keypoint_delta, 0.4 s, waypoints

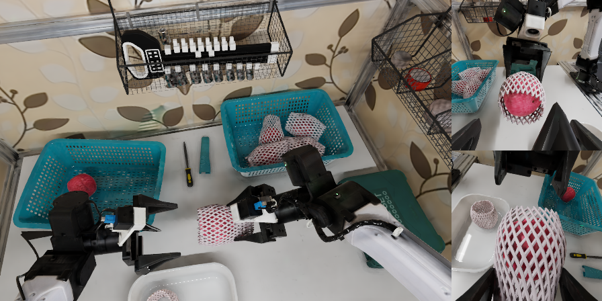R 21 588 196, -86 50 -8, -19 -18 97, 65. L -107 567 171, 98 10 15, 15 2 -99, 93. Camera 791, 0 85 53, 100 0 0

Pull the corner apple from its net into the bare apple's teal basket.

R498492497496488501495492481 L507510498502498500496504508
